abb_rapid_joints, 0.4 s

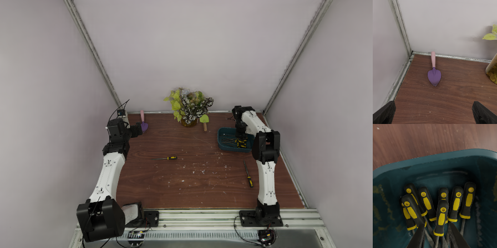R joints 5 136 122 -79 16 114, 452 -310 63, -3 -28 -96, -95 31 -6, 30. L joints 8 71 59 -13 0 0, 400 365 275, 89 13 -44, 14 -99 0, 93. Camera -126 50 897, 65 1 -76, 0 -100 -2
T_ROB_R: MoveAbsJ [4.7,135.9,121.9,-79.4,16.3,114.1], vmax, fine, tool0;
T_ROB_R: g_MoveTo 30.3;
T_ROB_L: MoveAbsJ [8.2,70.7,58.7,-13.4,0.4,0.3], vmax, fine, tool0;
T_ROB_L: g_MoveTo 92.6;

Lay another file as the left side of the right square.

T_ROB_R: MoveAbsJ [4.6,138.6,121.4,-79.7,16.9,114.1], vmax, fine, tool0;
T_ROB_R: g_MoveTo 29.4;
